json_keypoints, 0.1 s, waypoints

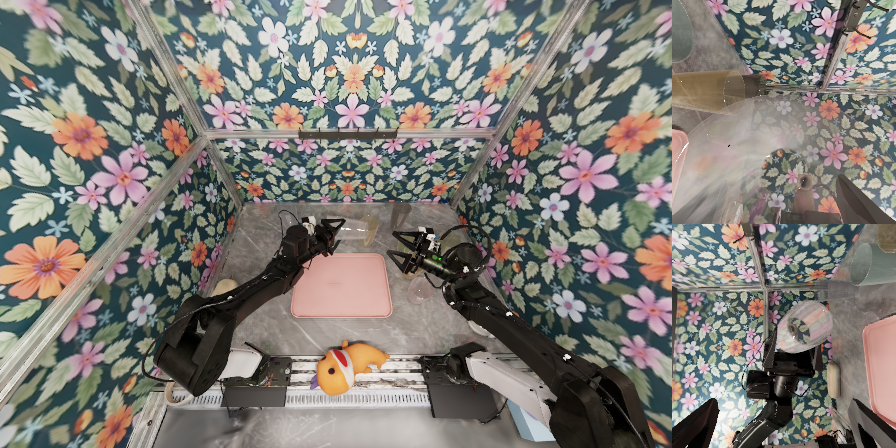R 295 -115 283, 56 83 -2, -3 -1 -100, 92. L 375 48 252, 66 -74 -14, 9 -11 99, 78. Camera -46 64 803, 63 0 -78, -1 -100 0
{"right": {"points": [227.8, -214.0, 285.4, 297.0, -114.5, 338.7, 293.4, -115.1, 226.6]}, "left": {"points": [296.2, 136.8, 268.8, 379.9, 43.0, 300.3, 370.6, 53.3, 203.3]}}

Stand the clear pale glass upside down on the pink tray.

{"right": {"points": [228.8, -213.9, 288.3, 297.7, -114.4, 342.6, 294.9, -115.0, 229.6]}, "left": {"points": [280.5, 130.7, 289.5, 360.5, 40.4, 329.9, 359.1, 40.9, 245.4]}}
